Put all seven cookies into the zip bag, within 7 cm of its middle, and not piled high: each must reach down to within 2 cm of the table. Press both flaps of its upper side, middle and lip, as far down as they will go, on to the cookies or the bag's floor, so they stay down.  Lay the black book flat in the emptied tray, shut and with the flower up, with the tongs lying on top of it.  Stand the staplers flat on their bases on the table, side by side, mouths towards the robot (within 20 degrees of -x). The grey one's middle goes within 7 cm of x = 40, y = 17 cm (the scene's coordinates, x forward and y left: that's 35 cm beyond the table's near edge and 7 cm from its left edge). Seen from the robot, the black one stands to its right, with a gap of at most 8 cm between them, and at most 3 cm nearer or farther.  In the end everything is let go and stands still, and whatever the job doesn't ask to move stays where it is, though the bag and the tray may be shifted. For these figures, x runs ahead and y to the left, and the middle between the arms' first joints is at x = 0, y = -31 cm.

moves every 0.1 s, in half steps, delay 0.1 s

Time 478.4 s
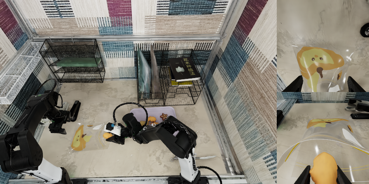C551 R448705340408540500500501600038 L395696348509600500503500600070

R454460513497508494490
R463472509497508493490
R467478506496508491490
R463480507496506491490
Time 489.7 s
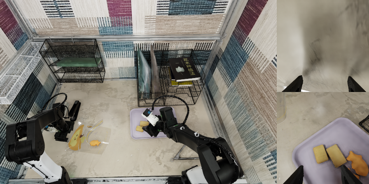C551 R510705357437565543559504581059 L388724348497600500512500599070

R561496499495504493500
R577492508495510493500
R556486506497506496500
R552482507499504496505
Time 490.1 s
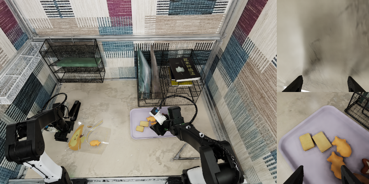C551 R521707358444570545566505575059 L388724348497600500512500599070

R555476512501504496505
R571474519501508496500
R552474515
R549476511499504496500
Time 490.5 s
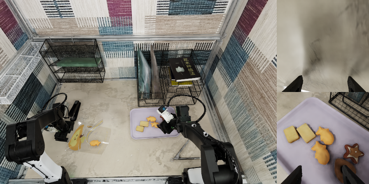C551 R533707362451572549573503568063 L388724348497600500512500599070

R549482509497504496500
R553482512497504496500
R551486513497504496500
R527490503
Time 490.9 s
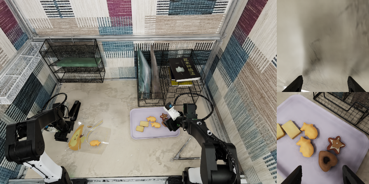C551 R542706365457574552577501564063 L388724348497600500512500599070

R508500499
R495510497498494502500
R494514499498494502500
R494514499500494502500
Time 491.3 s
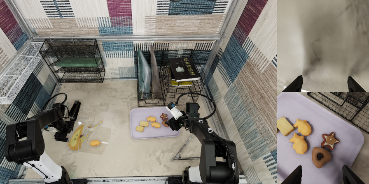C551 R543708365458575551577501563063 L388724348497600500512500599070

R493514497500494502500
R493514495500494502500
R495514495500494502500
R495516495500494502500
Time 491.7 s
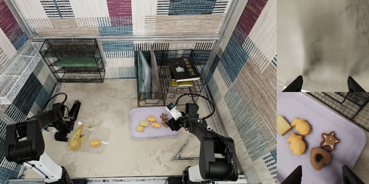C551 R543710366457575551577501563063 L388724348497600500512500599070

R495510495500494502500
R493504495501494504500
R493498495503494504500
R493498495501494504500
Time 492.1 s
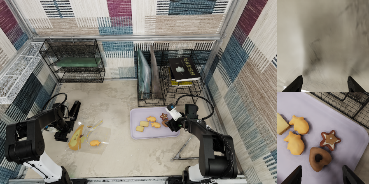C551 R544712366458574552577500563063 L388724348497600500512500599070

R492498491498494502500
R492498491498494502500
R495498493
R495498493
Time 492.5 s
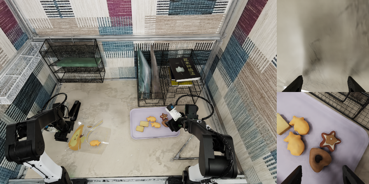C551 R543712366456574551576500565063 L388724348497600500512500599070

R497498494
R499498496
hold
R502496502
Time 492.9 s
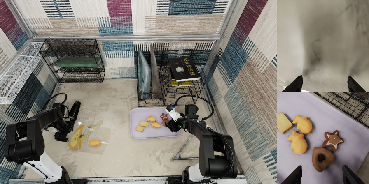C551 R542712365455574549575502566063 L388724348497600500512500599070

R501496504
R501494504
R501494504
R501494504
R501494504
R501494504
R494522513509492506500
R486550523514484512500
R486556521514484512500
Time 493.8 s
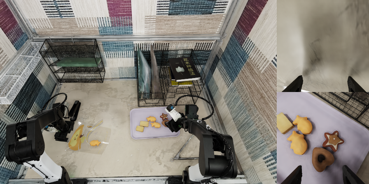C551 R542713367453572551574501567063 L388724348497600500512500599070

R485560509508486509500
R487540508512490508500
R490534512513494506500
R493542503509496504500
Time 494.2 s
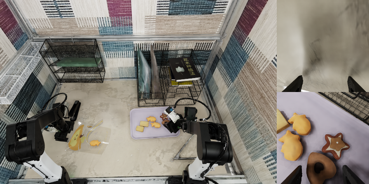C551 R541722369447568551571502571063 L388724348497600500512500599070

R495532497505498503500
R496520499
R497512496
R497514493
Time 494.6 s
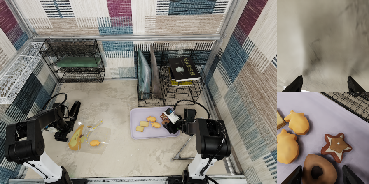C551 R540723370447566553570500571063 L388724348497600500512500599070

R496516491496498503460
R498518488496498503460
R498518488496500501460
R498518488496500499460
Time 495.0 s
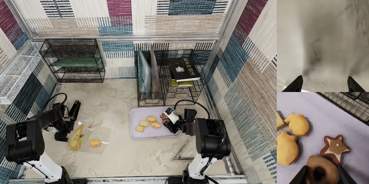C551 R540723370445564553570500572047 L388724348497600500512500599070

R500516488494500499460
R502470489492502500490
R502424489491502498490
R477388494491488496490
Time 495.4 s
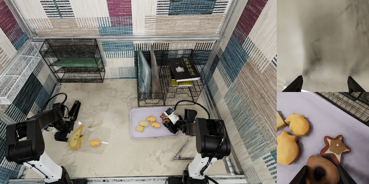C551 R540722368445566551570503572047 L388724348497600500512500599070

R453362511497474494490
R429400499500470498490
R416452467496472503490
R412488443495476505490
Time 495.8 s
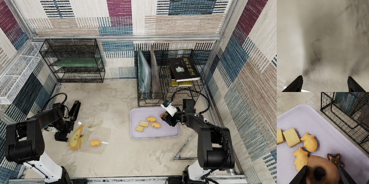C551 R530708368439567542559502581047 L388724348497600500512500599070

R433488458499484506490
R435478469508486509490
R431470478512488510490
R416468477515486514490
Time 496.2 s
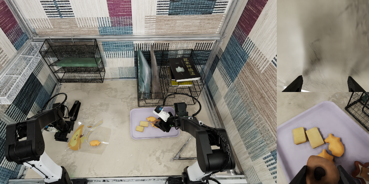C551 R519711360434568533550507587047 L388724348497600500512500599070

R431464489514490512490
R433462492517492513490
R429462493519490513490
R418466485519488513490
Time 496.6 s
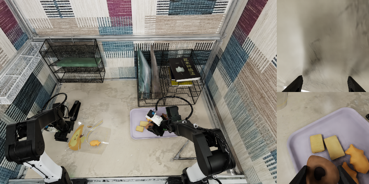C551 R509711355429565528543508590047 L388724348497600500512500599070

R434466494516492511490
R434466496517492513490
R430470495515492514490
R416476485513488514490
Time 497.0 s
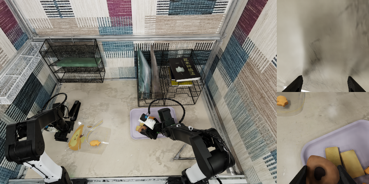C551 R497710349424561523533506594047 L388724348497600500512500599070

R431480491510492512490
R433478492512494512490
R427476491513494514490
R414476484513490514490
